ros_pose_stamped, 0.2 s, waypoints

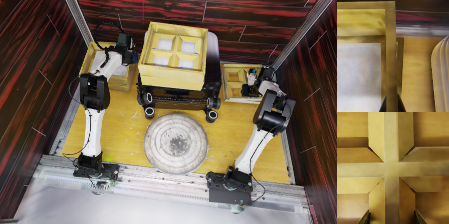R 497 -431 26, 46 2 -89, 5 -100 0, 46. L 619 240 99, 62 1 -79, 3 -100 1, 8. Camera -132 -25 914, 46 3 -89, 8 -100 1
right_pose: {position: {x: 0.4972, y: -0.4311, z: 0.0264}, orientation: {x: -0.971, y: -0.025, z: -0.236, w: 0.004}}
right_gripper: {position: 0.0455}
left_pose: {position: {x: 0.6187, y: 0.2404, z: 0.0990}, orientation: {x: 0.945, y: 0.016, z: 0.327, w: 0.000}}
left_gripper: {position: 0.0076}

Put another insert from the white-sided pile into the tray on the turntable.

right_pose: {position: {x: 0.4961, y: -0.4313, z: 0.0398}, orientation: {x: -0.971, y: -0.025, z: -0.238, w: 0.003}}
right_gripper: {position: 0.0395}
left_pose: {position: {x: 0.6169, y: 0.2401, z: 0.1110}, orientation: {x: 0.947, y: 0.016, z: 0.321, w: 0.003}}
left_gripper: {position: 0.0000}
